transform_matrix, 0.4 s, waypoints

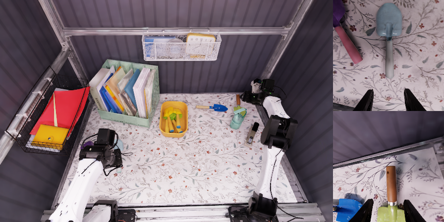R 633 -444 84, 70 15 -70, -10 -95 -31, 42. L 217 310 123, 31 9 -95, 25 -97 -1, 43. Camera -111 66 883, 63 -1 -78, -2 -100 -1
right matrix: 0.711 -0.103 0.696 0.633 -0.286 -0.946 0.153 -0.444 0.642 -0.308 -0.702 0.084; gripper: 0.042
left matrix: 0.916 0.250 0.312 0.217 0.234 -0.968 0.090 0.310 0.325 -0.009 -0.946 0.123; gripper: 0.043

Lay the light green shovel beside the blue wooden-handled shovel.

right matrix: 0.687 -0.137 0.714 0.603 -0.253 -0.966 0.058 -0.461 0.681 -0.220 -0.698 0.162; gripper: 0.043
left matrix: 0.916 0.250 0.314 0.217 0.234 -0.968 0.089 0.310 0.326 -0.008 -0.945 0.123
